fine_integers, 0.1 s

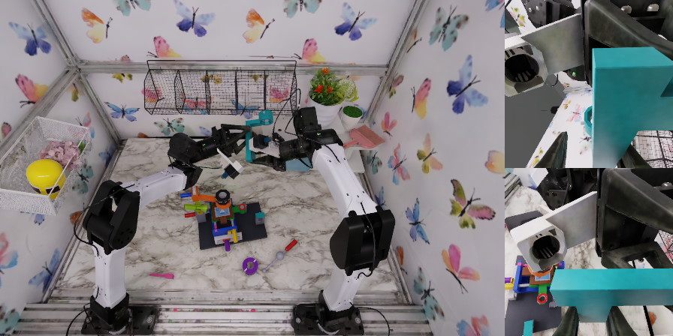R 382 -86 316, 18 86 -48, 92 2 38, 24. L 419 -62 378, 16 -93 34, 39 -25 -89, 47. Camera -125 -75 881, 63 -1 -77, 0 -100 1
38205,-8647,31637,-14638,-18656,-12647,2403,41904,-6227,37841,1417,15969,-21987,4671

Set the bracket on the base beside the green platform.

38174,-8574,31833,-14623,-18658,-12666,0,42000,-6224,37566,1384,16007,-21980,4696
